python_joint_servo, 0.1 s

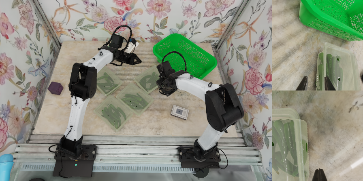R joints 28 99 64 -33 8 80, 350 -145 70, 38 4 -92, -74 -58 -33, 2. L joints -20 139 116 -29 44 -2, 516 0 108, 19 -79 -58, -63 -55 55, 24. Camera -148 13 885, 51 0 -86, 1 -100 1
right.servo_j([0.480, 1.736, 1.118, -0.584, 0.132, 1.394])
right.gripper.move(0.002)
left.servo_j([-0.341, 2.429, 2.023, -0.500, 0.768, -0.030])
left.gripper.move(0.024)

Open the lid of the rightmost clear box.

left.servo_j([-0.347, 2.465, 2.069, -0.543, 0.815, -0.031])
